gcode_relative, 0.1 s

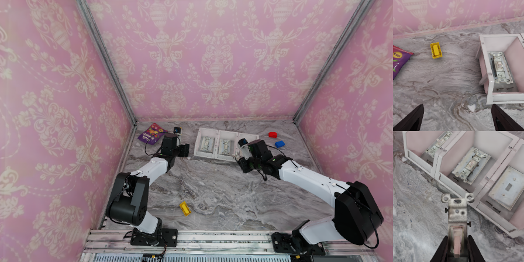R 324 -93 137, 52 33 -79, 49 -87 -4, 22. L 418 228 140, 80 -14 -59, -18 -98 0, 80. Camera -134 88 897, 65 5 -76, 5 -100 -3

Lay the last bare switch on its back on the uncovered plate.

T1 G91 G1 X9.2 Y-5.6 Z-1.4 A0.2 B-0.1 C-4.0 S0.0
